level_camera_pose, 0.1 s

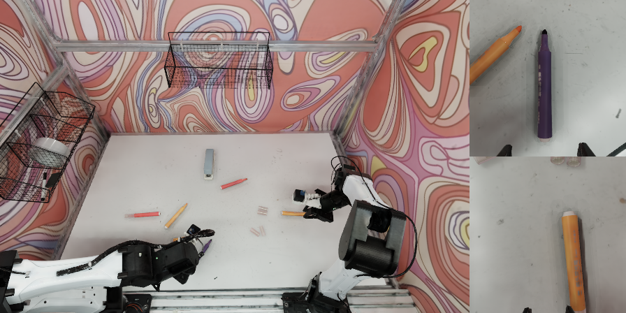R 257 803 396, -47 88 8, 16 0 99, 23. L -144 790 236, 26 88 41, 84 1 -54, 41. Camera 878, 0 77 63, 100 0 0
R564701349453588508516500599023 L464698309526588541584501446041

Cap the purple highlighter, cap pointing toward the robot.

R546698342456588520541500591023 L464698309526588541584501446043
